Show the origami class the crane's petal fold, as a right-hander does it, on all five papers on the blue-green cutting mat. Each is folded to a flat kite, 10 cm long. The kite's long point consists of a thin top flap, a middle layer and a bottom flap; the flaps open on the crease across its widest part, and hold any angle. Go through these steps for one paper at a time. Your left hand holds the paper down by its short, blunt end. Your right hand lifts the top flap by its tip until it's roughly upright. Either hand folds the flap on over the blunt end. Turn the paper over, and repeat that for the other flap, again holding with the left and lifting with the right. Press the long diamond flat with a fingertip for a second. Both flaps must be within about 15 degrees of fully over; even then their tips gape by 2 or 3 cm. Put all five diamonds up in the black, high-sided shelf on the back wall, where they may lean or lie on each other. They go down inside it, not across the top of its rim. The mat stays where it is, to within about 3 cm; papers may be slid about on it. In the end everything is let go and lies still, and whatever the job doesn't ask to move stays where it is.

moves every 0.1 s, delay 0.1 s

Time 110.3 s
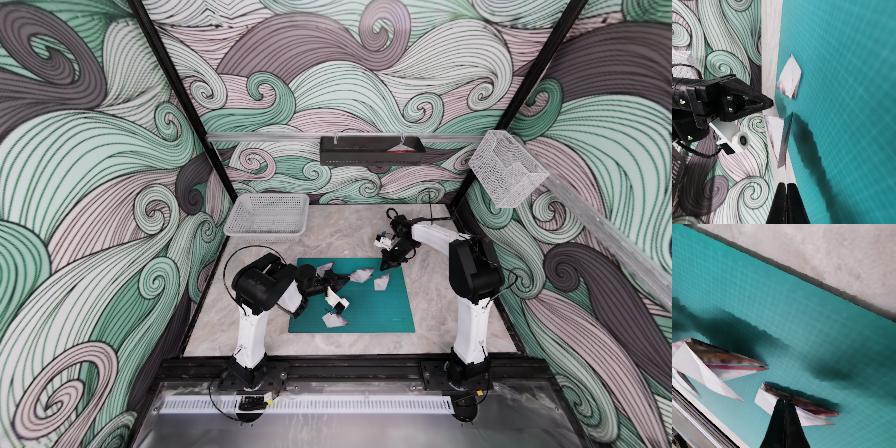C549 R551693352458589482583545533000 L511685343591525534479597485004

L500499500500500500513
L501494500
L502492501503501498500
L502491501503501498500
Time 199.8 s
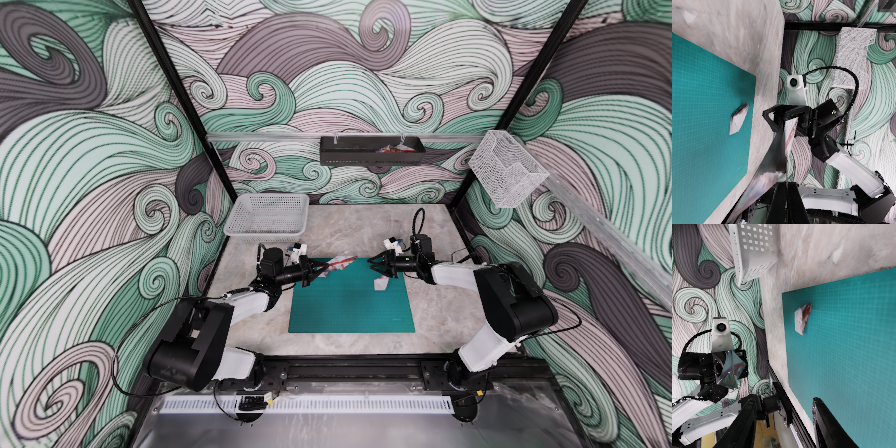C549 R532675346408533518533594494040 L493661336590520539515402514001

R482460502510518522500
R490463506510514517500
R494469506509512514500
R496477503507511512500
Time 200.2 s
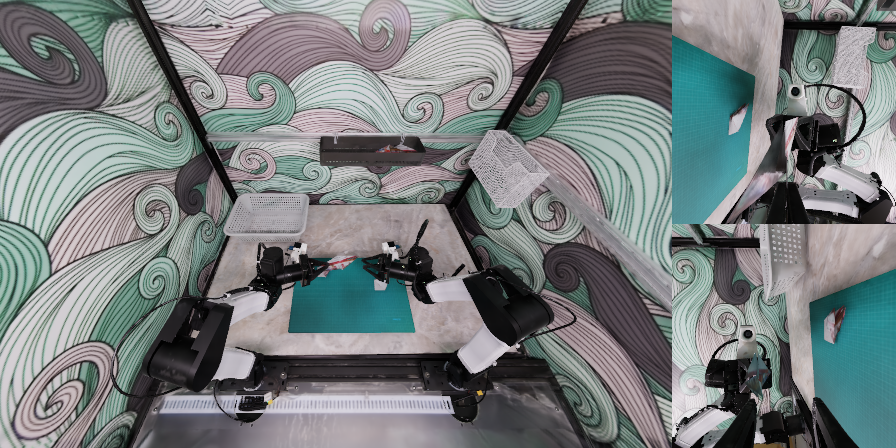C549 R526670345407519532517598493040 L493661336590520539516402513001

R495485497506509511500
R494488495505509510500
R496489495504509510500
R496488495504509510500
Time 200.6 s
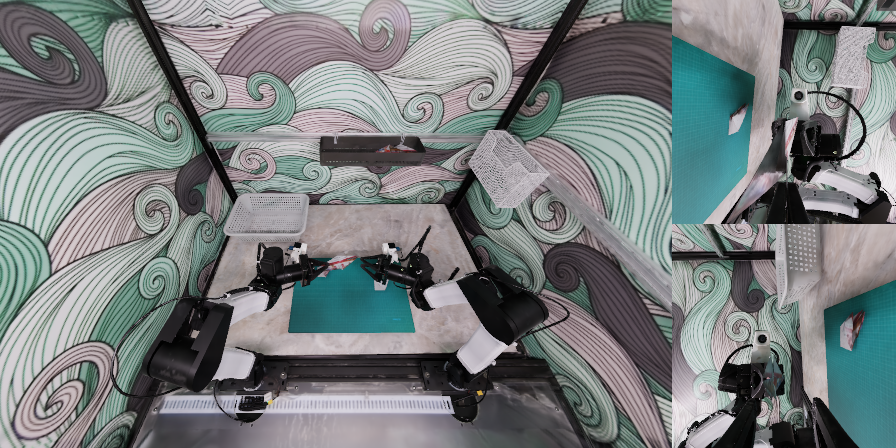C549 R523667343408511539510599495040 L493661336590520539516402513001

R498488497505507509500
R500490500504505507500
R502490501504504505500
R502491500504503504500
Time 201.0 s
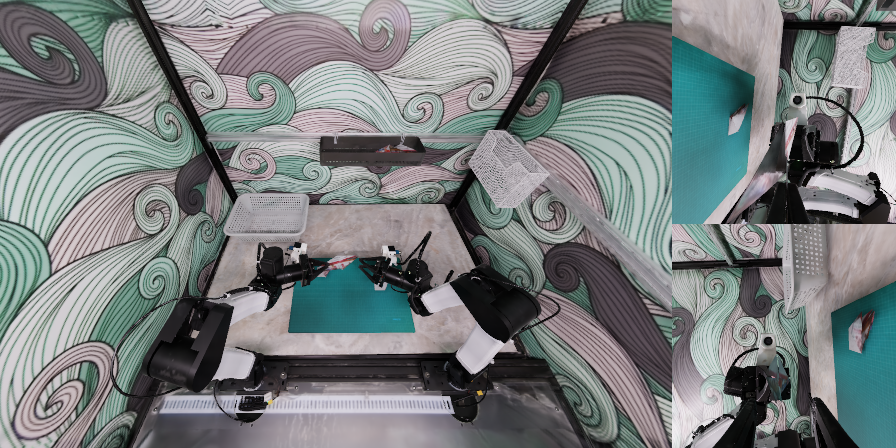C549 R522666343410507543505600495040 L493661337590520539516402513001

R502493498503502504500
R501493498503502504500
R501494498503501503500
R500494498503501502500
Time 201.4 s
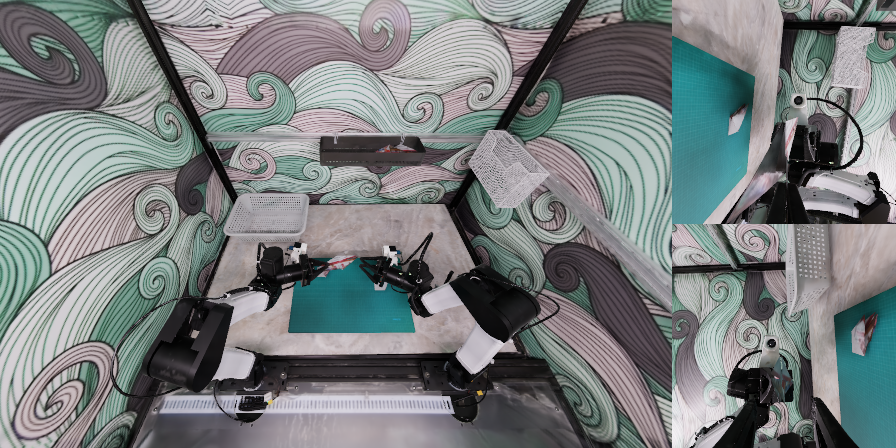C549 R522666343411505545504600495040 L493661337590520539516402513001

R500495499503500502500
R500497499
hold
hold
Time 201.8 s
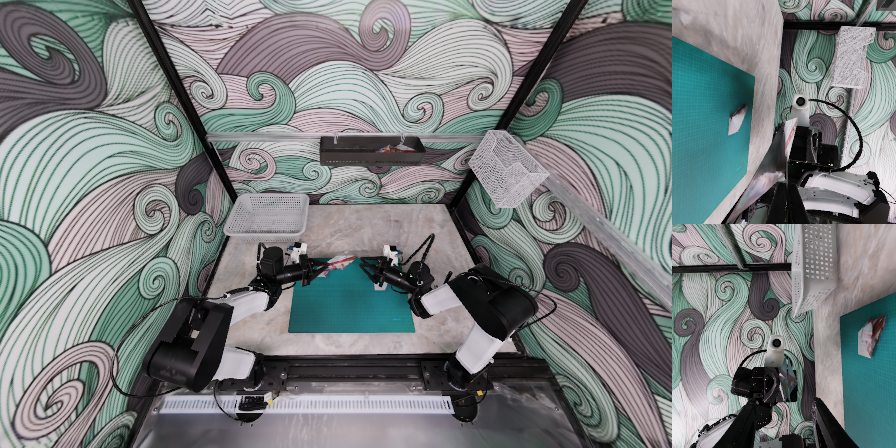C549 R522664343411502545501600498040 L493661337590520539516402513001

hold
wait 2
R491501505
R482500510
R474498515500499499495
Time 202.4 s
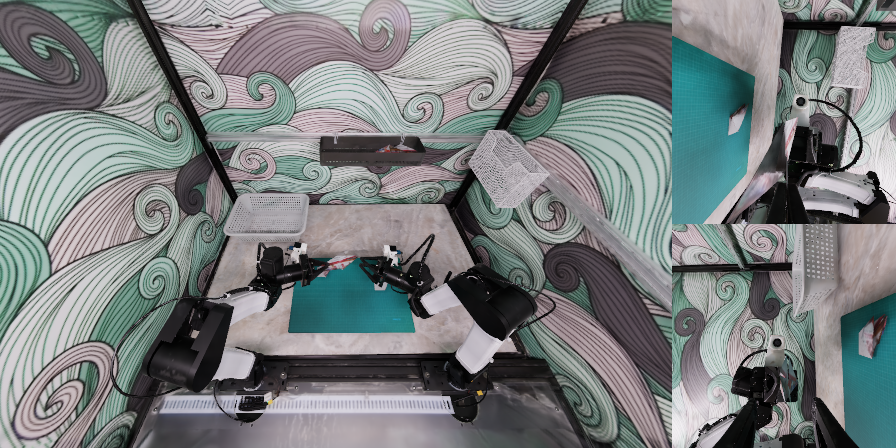C549 R521664343411502545501600498040 L493661337590520539516402513001

R472496519500500499495
R482498515499501499490
R492502510498502499490
R498504506498502498490
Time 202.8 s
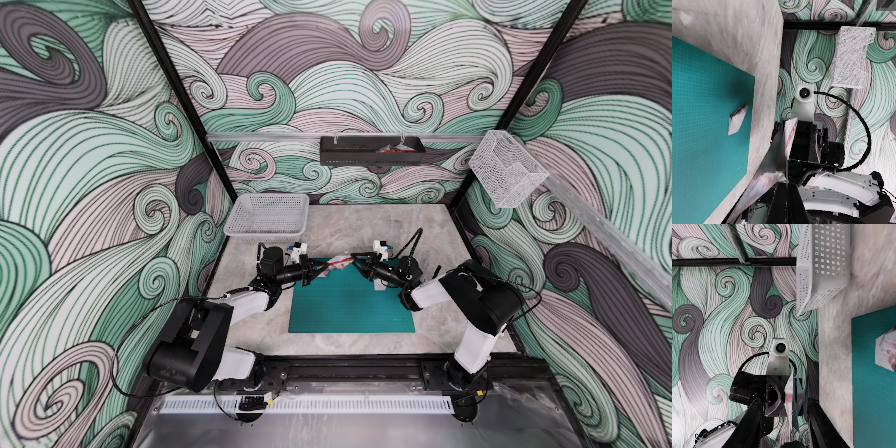C549 R514663346410501543501600500030 L493661337590520539516402513001

R499503505498502499490
R499502505499501499490
R499501504499501499490
R498501504500500499492
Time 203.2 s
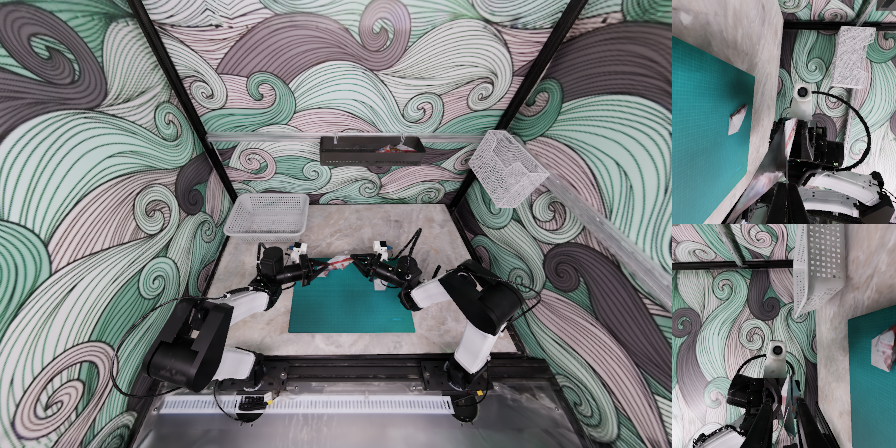C549 R514664347410502544502600498015 L493661337590520539516402513001

R499500503500500500494
R499500502500500500495
R500500500500500500495
R500498500
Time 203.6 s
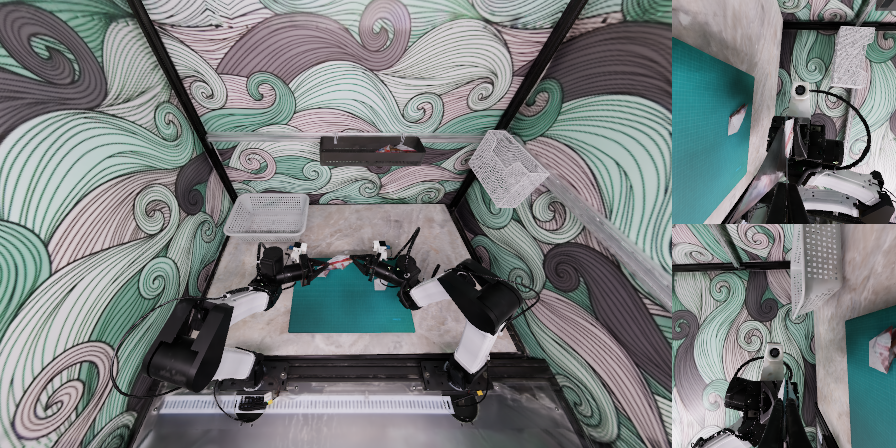C549 R514665347410503544502600497001 L493660337590519539516402513001

R500496500
R500496500
R500497500
R500497500501500501505 L499502500500500500511
R500497500 L499502500500500500511
R500497500 L500501500500500500508
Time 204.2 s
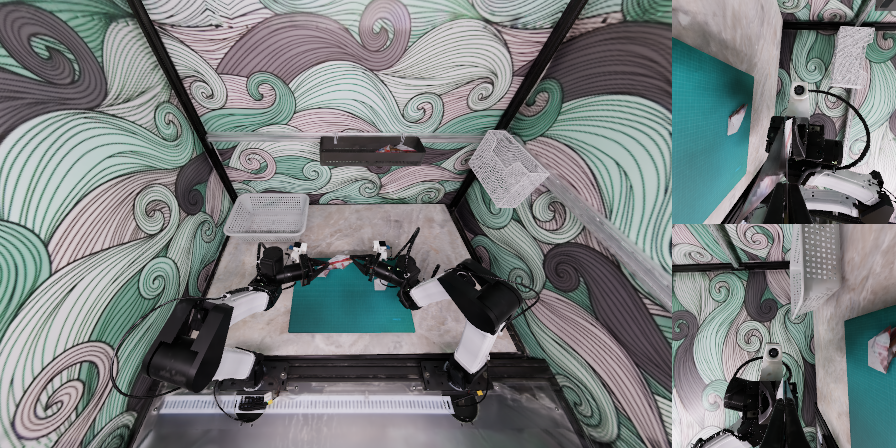C549 R514665348410504544502600497000 L493660337590519539515402513007

R500497500
R500498500
hold
L490502496
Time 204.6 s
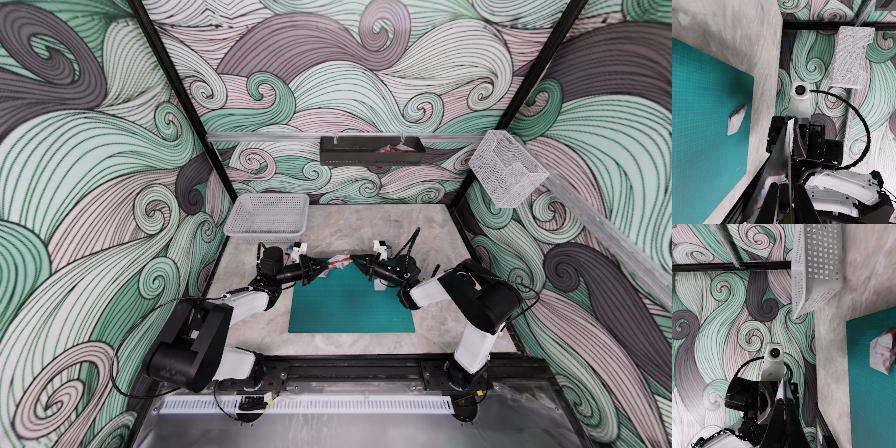C549 R514664348410503544502600498000 L493660337590519539515402513011

L481502492
L472502488
L471503483
L472505480498503500500
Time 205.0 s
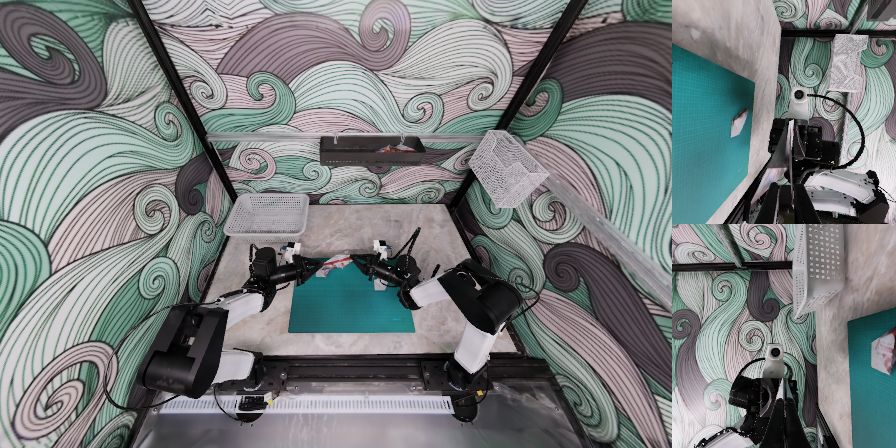C549 R514664348410502544502600498001 L487659337589518542515402511011

L473508478497504500500
R511492506500503499500 L483508480496505500500
R522483512500507499500 L494508483496505500500
R531475516500509499500 L502507486496505500500
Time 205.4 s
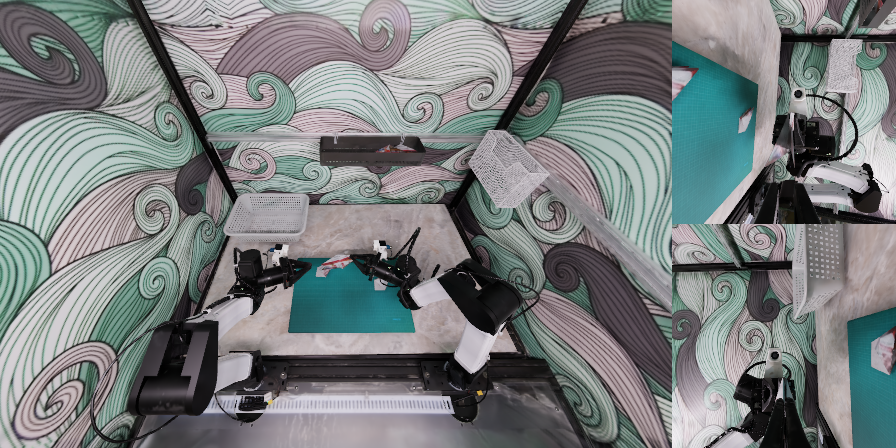C549 R514663348411503545502600497001 L478659334588518543515402511011

R526479513501508500500 L502506489497504500500
R525483513499508499500 L501513496496500503500
R525488515496508498500 L500520501494498506500
R530482519496510498500 L499527506493495509500
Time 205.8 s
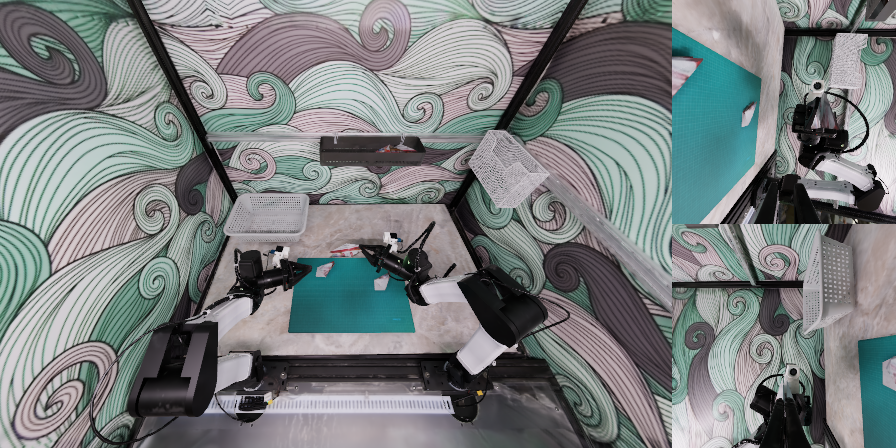C549 R522655353415500552500600500001 L478661332589520541516402512011

R524482515498508499500 L498523507493495508500
R522481516498508499500 L499524510494494509495
R523484517497509498500 L499524513494493509495
R528479521497510498500 L500527515494492511495
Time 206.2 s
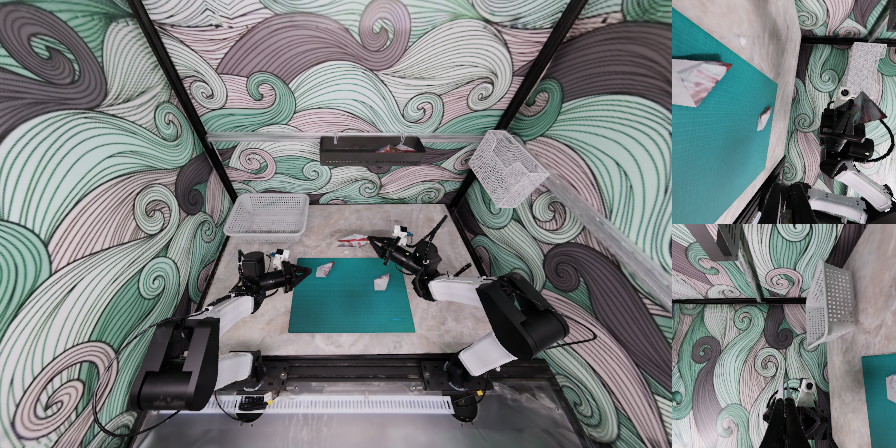C549 R529649359420500559500600500001 L478667334585528544522404519006

R523481516498509499500 L499521512495493509500
R522480516498509499500 L499520512495493509500
R523482517497509498500 L499521513495493509500
R528477521497511498500 L500525514494492510500
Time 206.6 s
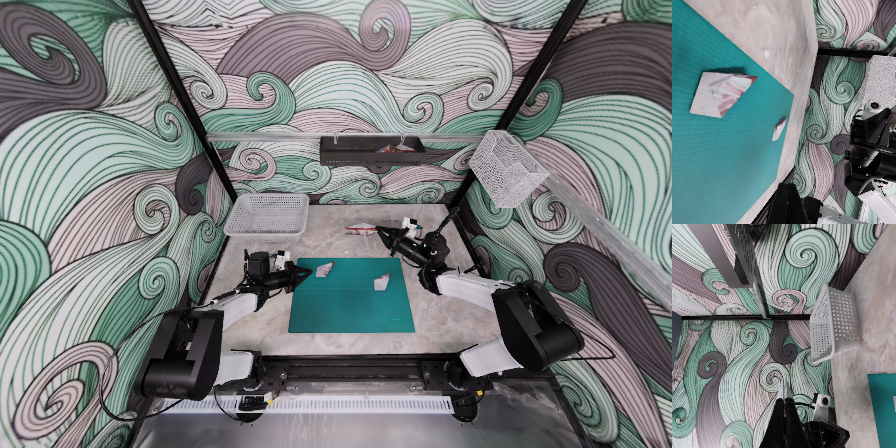C549 R535642365425500566500600499001 L478672336580537547529407524000

R524480516498509499500 L500520510495494508500
R522479515498509499500 L499519510495493508500
R522480517497509498500 L499519512495493508500
R527474522497511499500 L500522513494492509500
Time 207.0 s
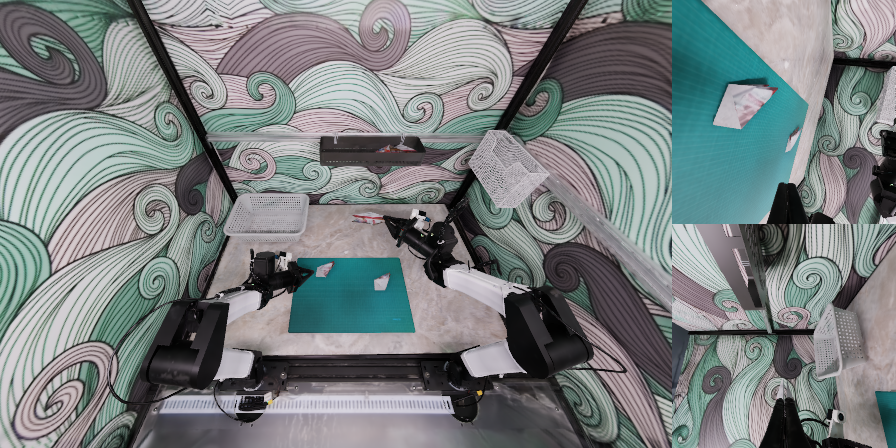C549 R541635371431501572500600499001 L479677338575545549535411529000

R523478515499509499500 L500518510495494506500
R522478514499509499500 L499516510495493506500
R522478515498509499500 L499516511496493506500
R526471521498511499500 L501518512496493507500
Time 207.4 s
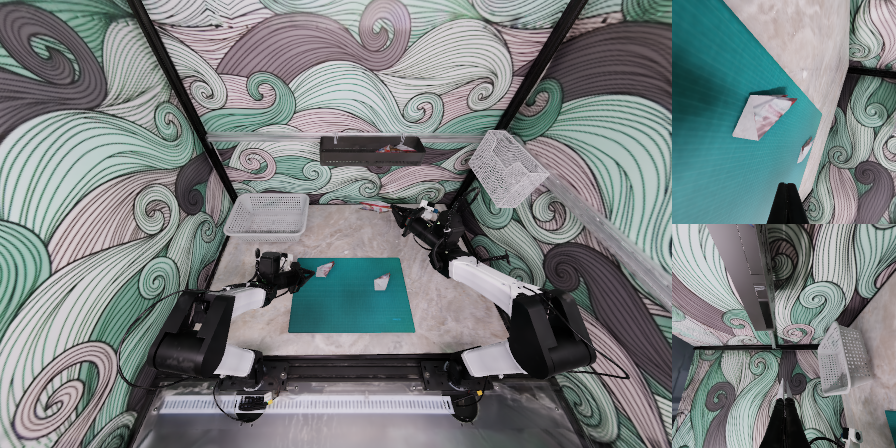C549 R547627377437501578500600499001 L479682340569552550539415535000

R521477515498509499500 L500514510497494506500
R520481515497510499500 L500512510497494505500
R520484517495510498500 L499511511497494505500
R524476522496512499500 L501514511497494506500
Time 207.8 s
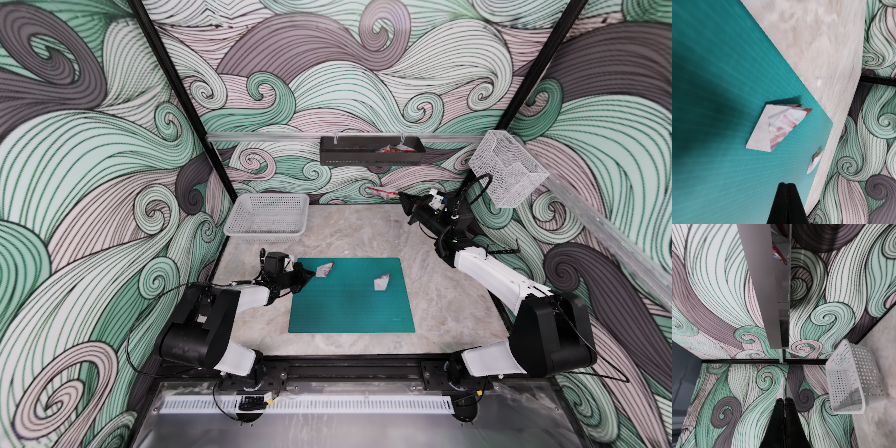C549 R552618383444500583500600500001 L479686341564557551542418539000

R521483518497510499500 L500511509497495505500
R519488519495510498500 L500510507497495504500
R518492522493510498500 L499509508498495503500
R519485525494511498500 L500510507497496503500
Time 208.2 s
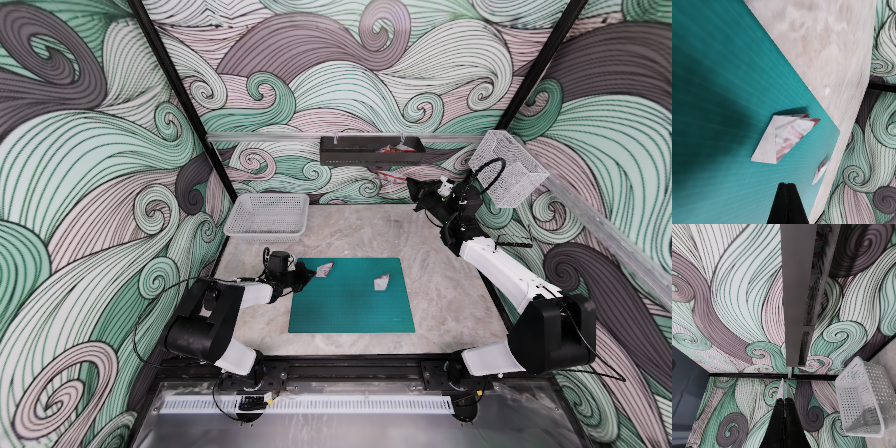C549 R557607389452498588499600502001 L480688343560561552544421542000

R517488519495510498500 L500509505497496503500
R514492515495509498500 L500505505499497502500
R510497513494508498500 L500504504499497501500
R508498514494507498500 L500504503
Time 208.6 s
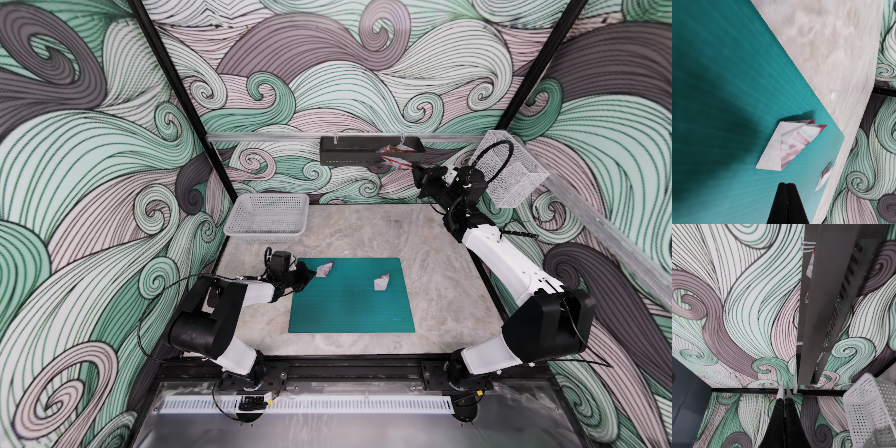C549 R560599394459498591499600502001 L480690344558563552545422543000

R507498512495506498500 L500504503
R507500510495506498500 L500504502
R505502508495505498500 L500503502
R504503507495504498500 L500501502
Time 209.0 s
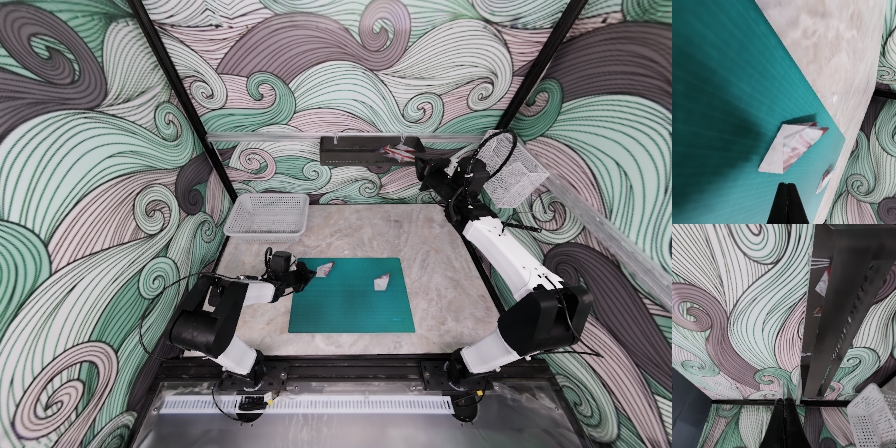C549 R562594397464499593499600501001 L480691344557563552545423545000

R503503507496504498500 L500500502
R502502507496503498500 L501499502
R501502506497503499500
R500504505497502499500
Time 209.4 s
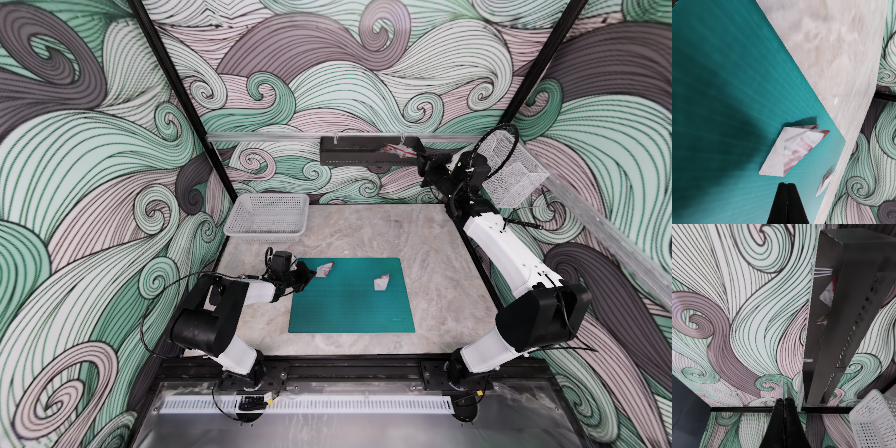C549 R563592399467500595499600500001 L480691344557563553544423545000

R499506503497502498500
R499507503496501498500
R499507502497501498500
R499507502497500498500
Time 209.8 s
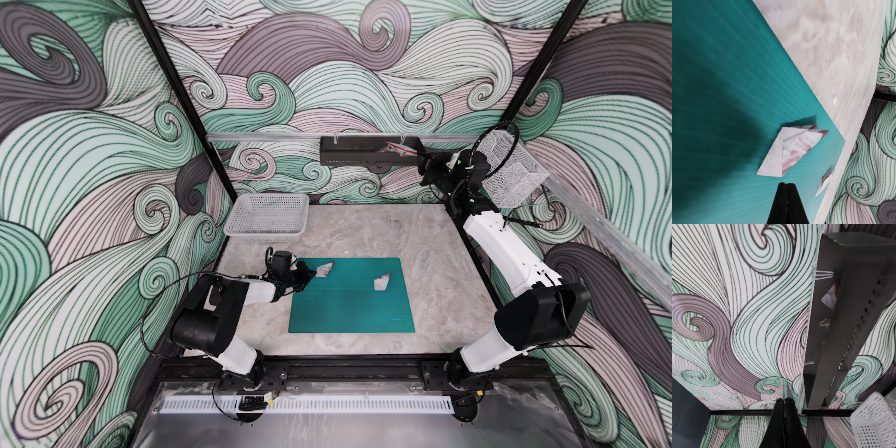C549 R563592400469500595499600500001 L480691344557563553544423545000

R499508502497500499500
R499507502
R499505501
hold
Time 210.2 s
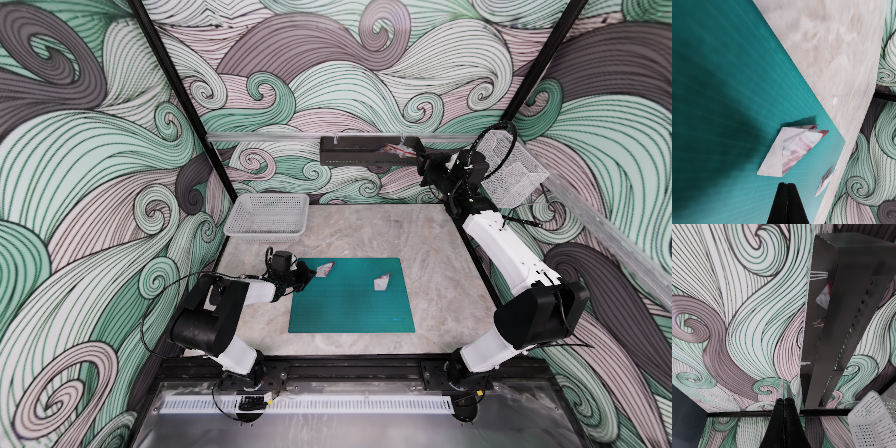C549 R563593400469503595500600497001 L480691344557563553544423545000

hold
R500498500
R500498500
R500498499
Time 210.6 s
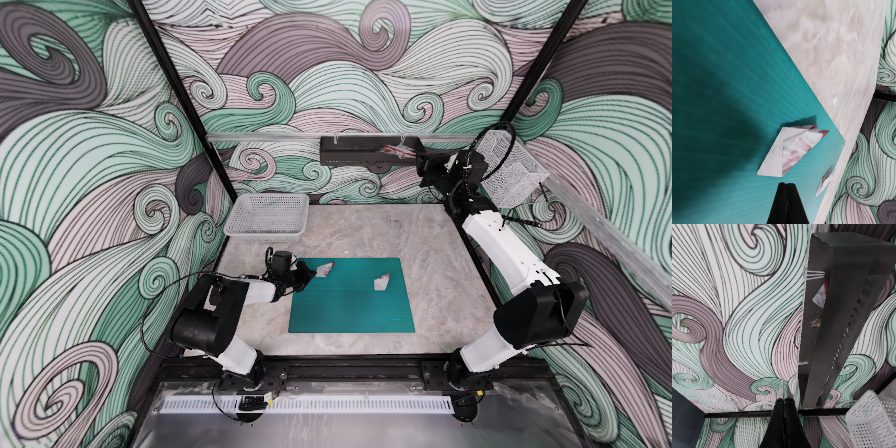C549 R563594400469503595500600497001 L480691344557563553544423545000

hold
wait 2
R496501514500500497500
R492502529500500495500
R488504540500500493500
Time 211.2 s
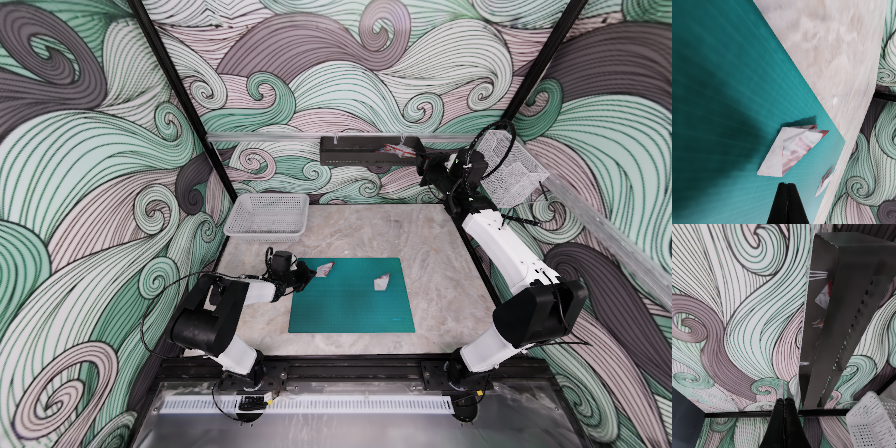C549 R563593402469502595501600498001 L480691344557563553544423545000

R487511544498500492500
R488515543497500491500
R490512540498501492500
R494510526498501494500
